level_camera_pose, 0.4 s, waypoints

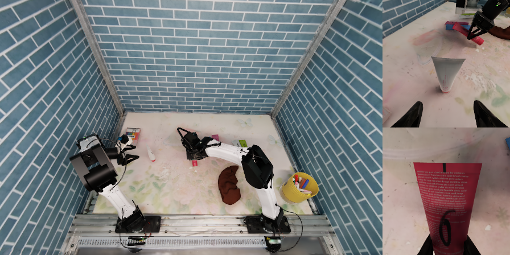R 38 836 491, -11 91 39, 99 5 15, 32. L -273 750 453, 80 46 37, 44 -4 -90, 63. Camera 893, 2 77 64, 100 -3 0
R510709373489591539599505515032 L432687363580546537544496410063

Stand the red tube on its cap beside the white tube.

R490697373470564571595511530026 L432688363581546537544495410063
